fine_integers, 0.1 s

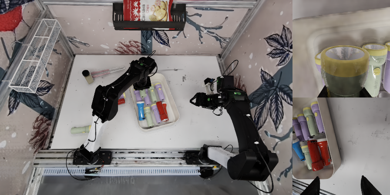R 259 -250 185, 33 40 -86, 0 -91 -42, 60. L 401 42 90, 15 0 -99, 18 -98 3, 37. Camera -90 32 911, 46 -2 -89, 0 -100 2
25921,-24965,18456,-26738,1001,-4540,5987,40079,4204,9016,31080,2857,2421,3738

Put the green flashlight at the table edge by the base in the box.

25914,-24948,18456,-26729,993,-4539,5972,40522,4624,6775,31125,4092,2761,1465
